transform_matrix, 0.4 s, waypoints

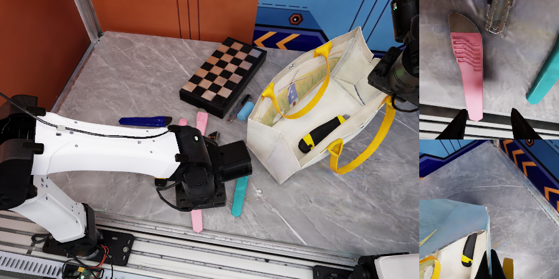R 332 -298 281, 54 -31 -79, -55 -83 -5, 4. L 123 56 59, 9 -5 -99, 26 -96 7, 53. Camera -120 3 687, 55 9 -83, 16 -99 0
right matrix: 0.639 -0.552 0.537 0.332 -0.463 -0.832 -0.305 -0.298 0.615 -0.053 -0.787 0.281; gripper: 0.004
left matrix: 0.962 0.258 0.087 0.123 0.263 -0.964 -0.050 0.056 0.071 0.071 -0.995 0.059; gripper: 0.053

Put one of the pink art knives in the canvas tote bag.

right matrix: 0.638 -0.553 0.536 0.332 -0.464 -0.831 -0.306 -0.298 0.615 -0.054 -0.787 0.281; gripper: 0.000
left matrix: 0.959 0.254 0.128 0.129 0.251 -0.967 0.042 0.076 0.134 -0.008 -0.991 0.059
